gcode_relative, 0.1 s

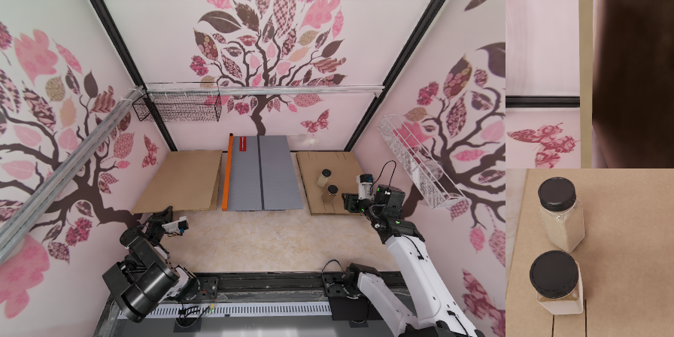R 289 -350 192, 79 -4 -61, -5 -100 -1, 61. L 275 429 131, 98 -12 -16, -17 -7 -98, 4. Camera -58 63 800, 64 0 -77, -2 -100 -1

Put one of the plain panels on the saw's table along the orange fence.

T1 G91 G1 X0.0 Y0.0 Z0.0 A0.0 B0.0 C0.0 S60.6
T2 G91 G1 X0.2 Y-0.2 Z-0.3 A0.0 B0.0 C0.0 S0.0
